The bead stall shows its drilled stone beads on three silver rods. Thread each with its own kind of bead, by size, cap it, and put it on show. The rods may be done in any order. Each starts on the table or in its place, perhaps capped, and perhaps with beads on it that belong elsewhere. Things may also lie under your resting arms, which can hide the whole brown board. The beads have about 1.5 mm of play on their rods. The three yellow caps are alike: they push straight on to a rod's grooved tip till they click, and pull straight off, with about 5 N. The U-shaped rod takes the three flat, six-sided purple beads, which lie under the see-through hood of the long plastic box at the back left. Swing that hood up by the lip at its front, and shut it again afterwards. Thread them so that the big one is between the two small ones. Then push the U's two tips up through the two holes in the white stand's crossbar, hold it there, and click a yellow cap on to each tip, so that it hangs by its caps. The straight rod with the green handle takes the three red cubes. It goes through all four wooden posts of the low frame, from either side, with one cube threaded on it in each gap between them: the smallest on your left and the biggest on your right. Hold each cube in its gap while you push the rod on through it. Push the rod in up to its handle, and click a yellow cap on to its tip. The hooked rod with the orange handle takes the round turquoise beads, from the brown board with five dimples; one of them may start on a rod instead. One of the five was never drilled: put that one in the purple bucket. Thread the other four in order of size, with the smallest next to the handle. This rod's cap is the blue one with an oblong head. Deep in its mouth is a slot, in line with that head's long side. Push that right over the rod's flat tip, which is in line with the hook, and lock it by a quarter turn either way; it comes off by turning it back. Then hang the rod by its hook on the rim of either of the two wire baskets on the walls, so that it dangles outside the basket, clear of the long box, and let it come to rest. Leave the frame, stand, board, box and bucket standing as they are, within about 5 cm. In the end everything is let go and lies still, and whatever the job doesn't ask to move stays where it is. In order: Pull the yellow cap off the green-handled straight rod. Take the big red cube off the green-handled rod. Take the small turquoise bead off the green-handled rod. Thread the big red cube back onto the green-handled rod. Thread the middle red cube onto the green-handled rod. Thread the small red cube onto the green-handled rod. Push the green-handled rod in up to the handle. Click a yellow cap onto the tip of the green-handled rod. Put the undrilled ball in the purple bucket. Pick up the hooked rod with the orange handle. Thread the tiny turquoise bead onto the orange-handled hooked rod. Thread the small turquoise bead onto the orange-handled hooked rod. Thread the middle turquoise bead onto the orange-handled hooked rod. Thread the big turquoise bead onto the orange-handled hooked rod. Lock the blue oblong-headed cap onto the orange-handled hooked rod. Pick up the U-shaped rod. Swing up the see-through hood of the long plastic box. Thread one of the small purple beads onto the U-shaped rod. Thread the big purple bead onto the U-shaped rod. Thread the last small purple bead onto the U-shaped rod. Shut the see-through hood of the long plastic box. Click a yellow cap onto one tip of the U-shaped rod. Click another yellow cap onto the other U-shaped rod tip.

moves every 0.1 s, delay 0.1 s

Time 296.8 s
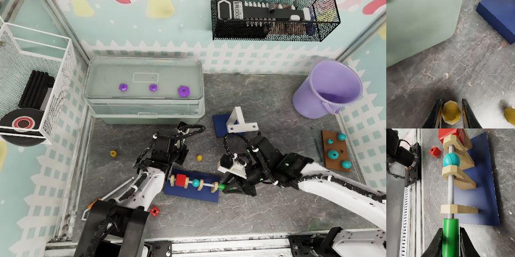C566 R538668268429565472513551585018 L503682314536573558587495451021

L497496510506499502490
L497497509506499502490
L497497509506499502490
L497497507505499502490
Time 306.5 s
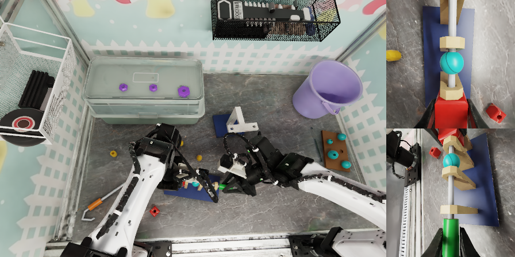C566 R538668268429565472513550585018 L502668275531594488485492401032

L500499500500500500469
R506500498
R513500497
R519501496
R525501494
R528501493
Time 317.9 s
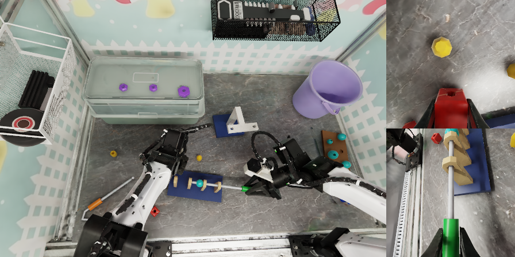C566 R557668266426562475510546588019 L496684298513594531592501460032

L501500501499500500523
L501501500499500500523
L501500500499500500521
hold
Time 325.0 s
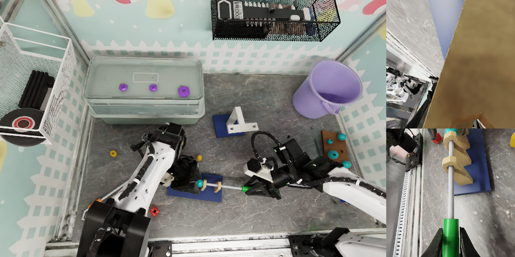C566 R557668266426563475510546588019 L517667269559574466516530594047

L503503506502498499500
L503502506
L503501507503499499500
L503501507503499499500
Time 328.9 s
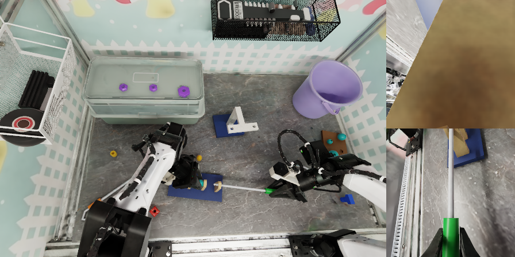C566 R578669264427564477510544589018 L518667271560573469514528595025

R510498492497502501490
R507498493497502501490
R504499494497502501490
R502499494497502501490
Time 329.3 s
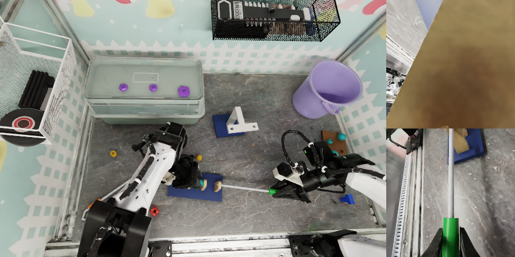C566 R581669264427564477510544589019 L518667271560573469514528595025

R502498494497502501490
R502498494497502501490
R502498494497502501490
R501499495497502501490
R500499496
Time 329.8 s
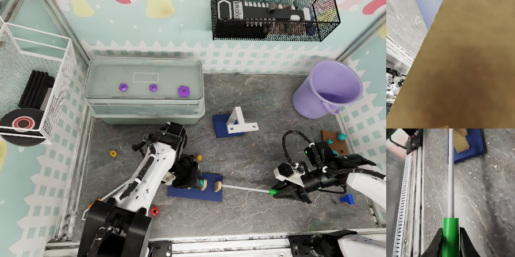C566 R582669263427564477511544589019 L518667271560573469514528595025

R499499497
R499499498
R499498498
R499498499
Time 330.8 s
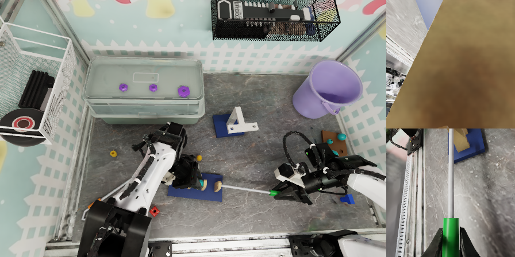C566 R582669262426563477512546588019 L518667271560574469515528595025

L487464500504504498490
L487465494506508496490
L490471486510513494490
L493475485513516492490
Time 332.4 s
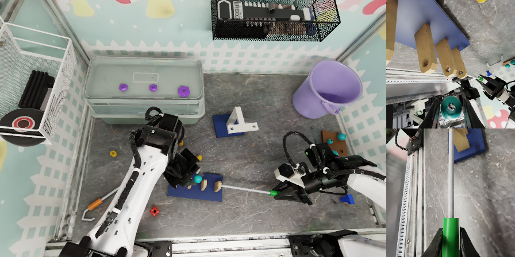C566 R582669262426563477512546588019 L515652273559578479566468568025

L512485505526521490490
L513485505526521490490
L514485506526521489490
L514486506526521490490
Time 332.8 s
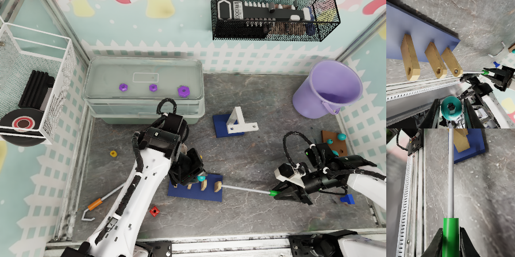C566 R582669262426563477512546588019 L518651274560578482574454548025

L514487507526521490490
L515488507527521490490
L516489508527521490490
L516490508527521490490
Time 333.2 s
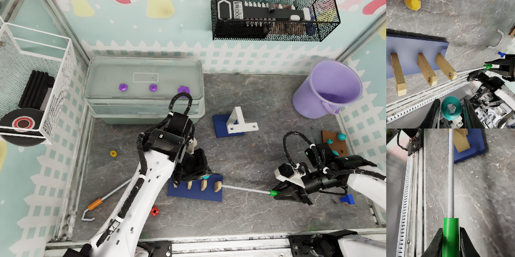C566 R582668262426563477512546588019 L522650277561578486579441519025

L516492507527521490490
L516494507526521491490
L516496507526521491490
L517496508527521491490
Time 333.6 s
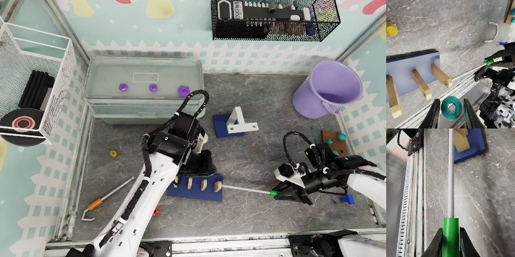C566 R582668262426563477512546588019 L526650279563577490577436491025

L517499509527521491490
L517500510527521491490
L518501511527521492490
L519503511527521492490
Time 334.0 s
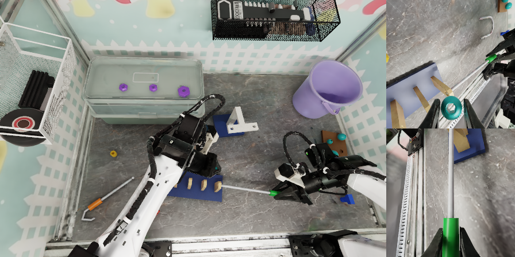C566 R582668262426563477512546588019 L530652282565576495569438463025

L520507512526521492490
L519510512526520493490
L519511513526520493490
L520510514527521493490
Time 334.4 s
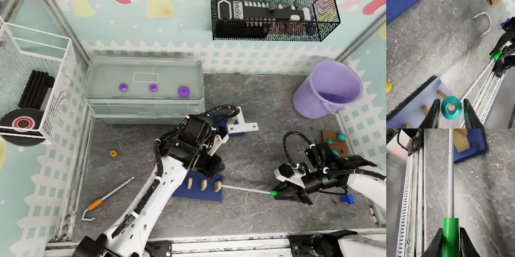C566 R582668262426563477512546588019 L534655285567574498558447438025

L521511515528521492490
L521513516528521492490
L521515515528521493490
L522515517529520493490
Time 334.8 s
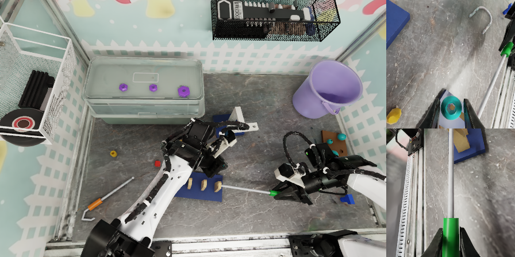C566 R582668262426563477512546588019 L539661288569573502543461419025

L522517518529520492490
L522519518529520492490
L521520519527519492490
L520516516525517493490
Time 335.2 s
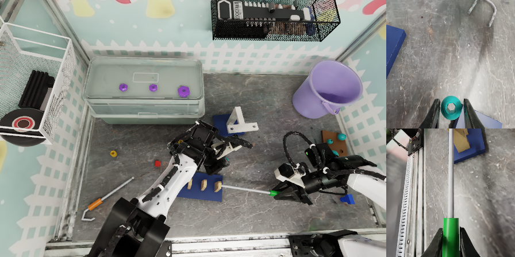C566 R582668262426563477512546588019 L543670293570571505527479406025

L519511514522515493490
L516504510518512493490
L512503507513508494490
L508503503509506494490
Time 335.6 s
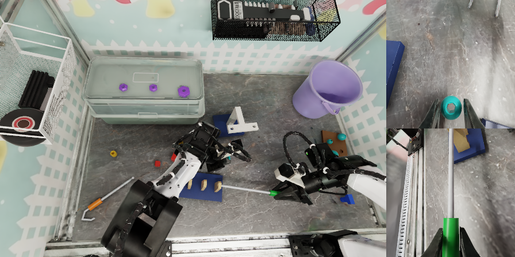C566 R582668262426563477512546588019 L547676297572569508516494401025

L506504500506504495490
L505505499504503495490
L505505499504503495490
L505504499503503496490
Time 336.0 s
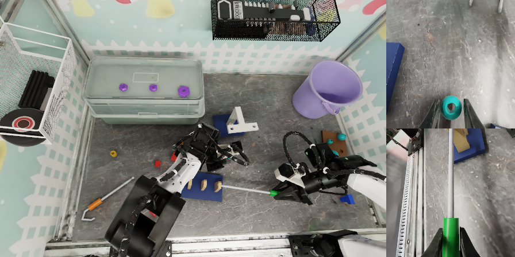C566 R582668262426563477512546588019 L548679298573568509514498401025

L505504498503503496490
L505501498503503496490
L505499498503503496490
L504497498503503496490
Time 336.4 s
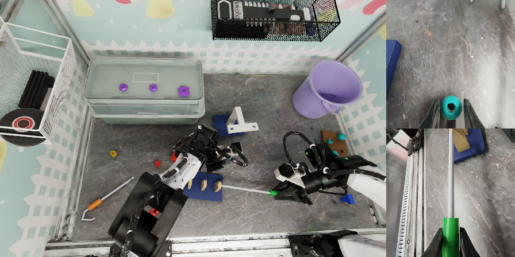C566 R582668262426563477512546588019 L548681298573568509514498401025

L504497497503503496490
L504497497502502496490
L504497497502502496490
L504496497502502496490
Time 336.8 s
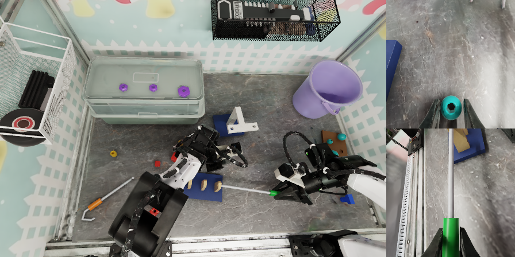C566 R582668262426563477512546588019 L548682298573567509513499401025

L504495498501502496490
L503495498501502497490
L502495499
L501497499
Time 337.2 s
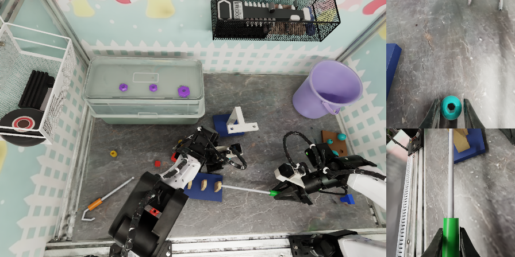C566 R582668262426563477512546588019 L549681298575565509512500401025

L500498499
hold
hold
hold
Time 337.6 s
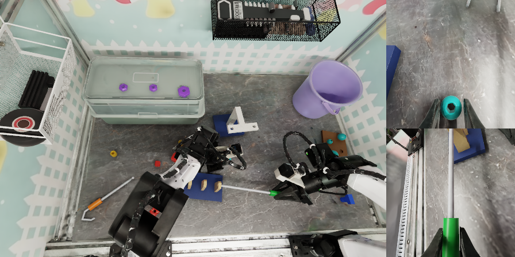C566 R582668262426563477512546588019 L549681298576565509511500401025

hold
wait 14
L500504500
L500507500
L500510500
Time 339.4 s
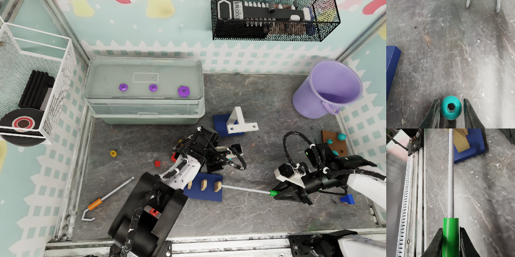C566 R582668262426563477512546588019 L549681297576565509511500401025

L501512502
L502510503
L502509503
L501510502
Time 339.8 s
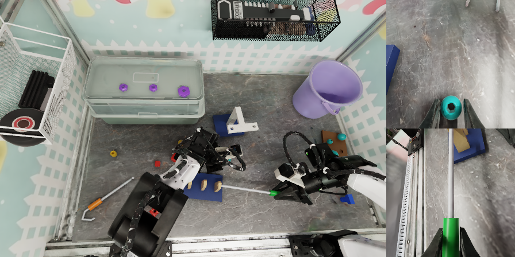C566 R582668262426563477512546588019 L549681297576564509511501401025

L501511501
L501511501499500501523
L501511501499500501523
L500510501499500501520
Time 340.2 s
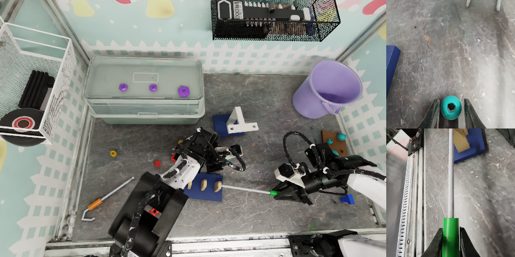C566 R582668262426563477512546588019 L549682297576564509511501401036

L500507501
L501503501
hold
L496485501
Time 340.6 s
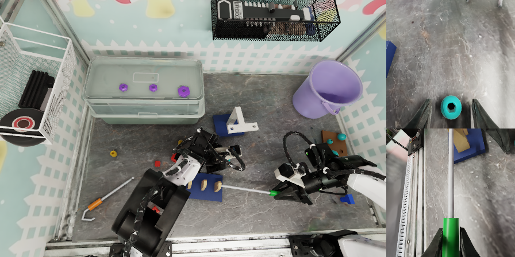C566 R582668262426563477512546588019 L549684297576565509511500401047

L490470501
L487458500497495503500
L487445501496491505500
L483447504494486509500
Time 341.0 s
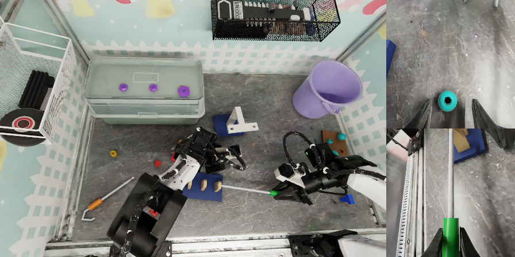C566 R582668262426563477512546588019 L547679296574566508512499401047

L476458502490481513500
L466472499486478516500
L457479497484476518500
L451481498485475518500
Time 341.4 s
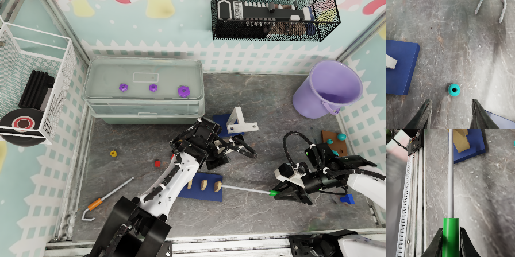C566 R582668262426563477512546588019 L543667298566574514526495404047

L446480499486475518500
L444482499486475518506
L443483497486476518506
L442487496487476518500
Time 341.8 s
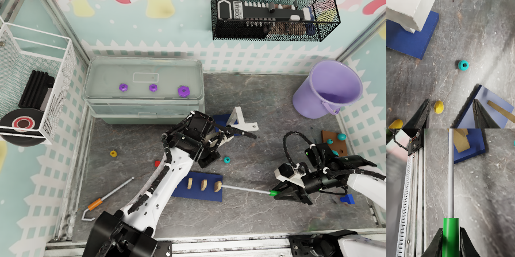C566 R582668262426563477512546588019 L529663300550585517548489413050

L441490494487476518500
L443494493487476517500
L446495494488476517500
L450500494488476517500
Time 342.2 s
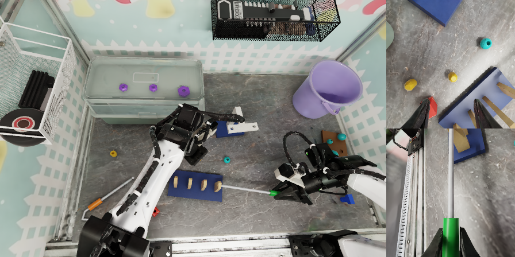C566 R582668262426563477512546588019 L516663300534593515565488425052

L454505494487476518500
L460513494486476518500
L465518493486478518500
L473513492489482514500
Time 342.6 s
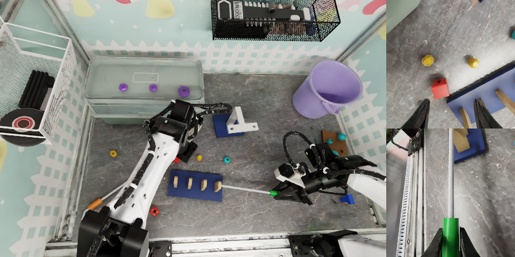C566 R582668262426563477512546588019 L503665301516598510582493443052

L480510493492486511500
L485507495495489508500
L488507496496491507500
L490507496496492506500
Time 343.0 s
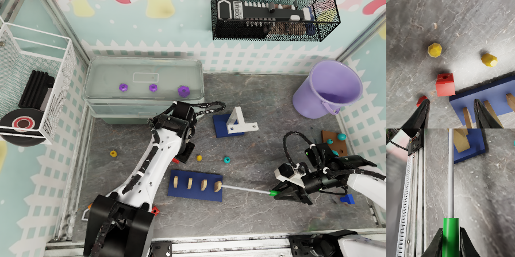C566 R582668262426563477512546588019 L499670300507600505588496452052

L491507496497493506500
L492508496497494505500
L492508496497494505500
L492509495497495505500
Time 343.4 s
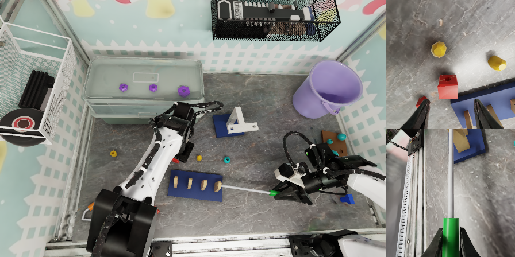C566 R582668262426563477512546588019 L499673300504600503590497456052

L493507494497496505500
L493505493497496504500
L493503493497497504500
L493502493497497504500
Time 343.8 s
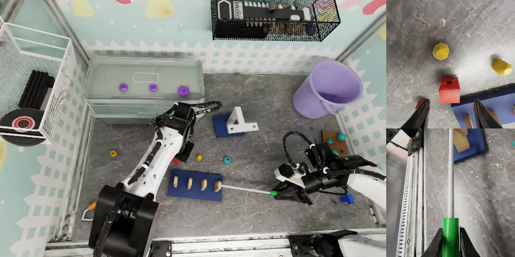C566 R582668262426563477512546588019 L498674301503600503591498458052

L493502493497497504500
L493502493497498504500
L494501492497498503500
L495501492497499502500
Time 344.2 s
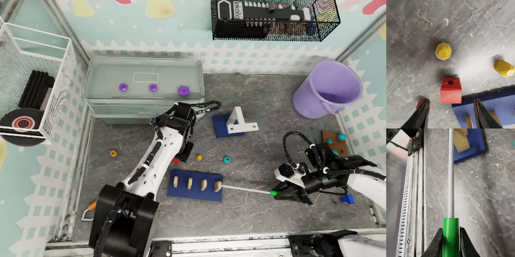C566 R582668262426563477512546588019 L498674301502600503592500460052

L496501493497499502500
L498500496
hold
hold
